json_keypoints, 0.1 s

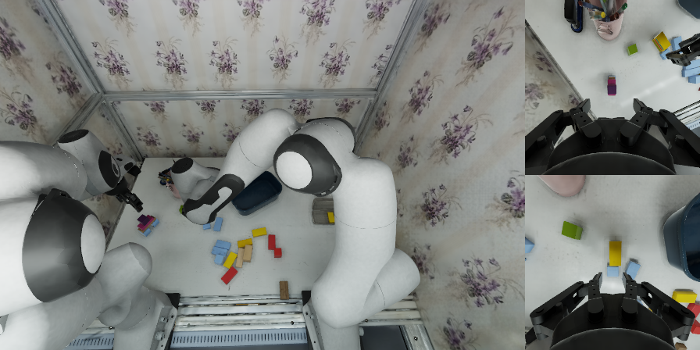R 331 163 69, 0 0 -100, 21 -98 0, 42. L 324 406 192, 0 0 -100, -48 -88 0, 85. Camera -124 -66 895, 64 -2 -77, -2 -100 1
{"right": {"points": [330.7, 163.6, 188.9, 324.0, 193.2, 68.8, 337.1, 132.9, 69.1]}, "left": {"points": [324.2, 406.1, 311.7, 298.5, 360.0, 191.8, 349.1, 451.8, 191.5]}}

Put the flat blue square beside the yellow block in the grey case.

{"right": {"points": [330.3, 163.8, 187.8, 323.6, 193.5, 67.7, 336.7, 133.2, 67.9]}, "left": {"points": [324.3, 406.2, 311.6, 298.5, 360.0, 191.9, 349.1, 451.9, 191.4]}}
